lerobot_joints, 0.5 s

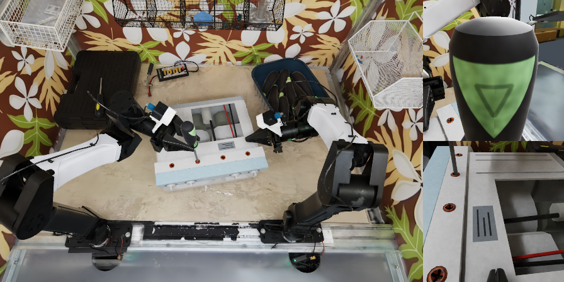R joints -5 90 61 -74 -67 -106, 245 -171 180, -2 93 -37, 100 3 2, 0. L joints -31 84 46 47 84 -7, 178 -2 288, -44 -90 0, -90 44 -2, 29. Camera -113 -36 834, 48 -2 -88, -2 -100 1
{"right_j1.pos": -5.3, "right_j2.pos": 89.7, "right_j3.pos": 61.1, "right_j4.pos": -74.4, "right_j5.pos": -67.3, "right_j6.pos": -106.3, "right_grip.pos": 0, "left_j1.pos": -31.5, "left_j2.pos": 83.7, "left_j3.pos": 46.0, "left_j4.pos": 46.8, "left_j5.pos": 84.4, "left_j6.pos": -7.0, "left_grip.pos": 32}

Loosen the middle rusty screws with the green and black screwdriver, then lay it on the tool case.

{"right_j1.pos": -5.3, "right_j2.pos": 90.0, "right_j3.pos": 59.6, "right_j4.pos": -73.9, "right_j5.pos": -63.3, "right_j6.pos": -106.3, "right_grip.pos": 0, "left_j1.pos": -36.3, "left_j2.pos": 67.4, "left_j3.pos": 35.2, "left_j4.pos": 33.8, "left_j5.pos": 58.6, "left_j6.pos": -1.1, "left_grip.pos": 0}
